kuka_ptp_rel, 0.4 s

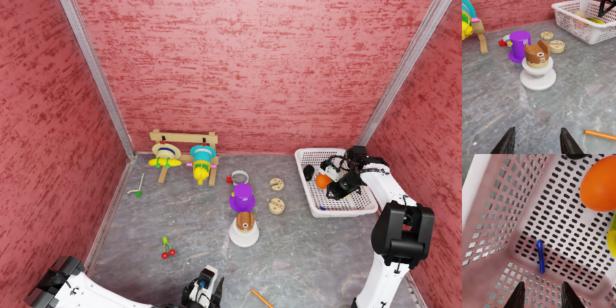R joints -8 115 99 -62 -10 -38, 432 -337 121, 23 13 -96, 52 -86 1, 29. L joints -107 53 31 -48 -68 -69, 103 109 172, 85 -39 -35, -42 -91 -1, 36. Camera -97 72 888, 69 0 -72, 1 -100 2

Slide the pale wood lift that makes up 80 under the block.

R: PTP_REL {A1 4.38, A2 -7.85, A3 -8.20, A4 9.08, A5 -4.66, A6 5.93}
R: GRIP(80.6)
L: GRIP(35.6)
